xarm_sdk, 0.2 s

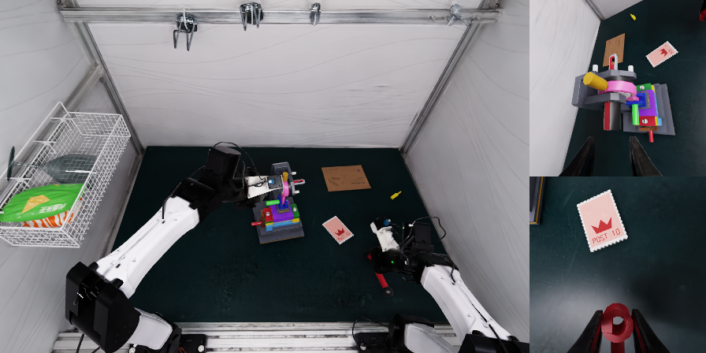R 234 -285 64, 48 26 -84, 24 -96 -16, 28. L 346 54 268, 51 -62 -60, -82 -15 -55, 37. Camera -121 56 877, 64 -1 -77, -1 -100 1
right.set_servo_cartesian([234.4, -284.7, 63.9, -168.9, -31.2, 8.0])
right.set_gripper_position(254)
left.set_servo_cartesian([345.9, 53.6, 267.8, -137.4, -35.6, -107.9])
left.set_gripper_position(337)

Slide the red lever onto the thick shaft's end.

right.set_servo_cartesian([264.7, -269.0, 91.8, -154.2, -35.0, -5.6])
right.set_gripper_position(128)
left.set_servo_cartesian([345.9, 53.6, 267.7, -137.5, -35.6, -107.9])
left.set_gripper_position(341)
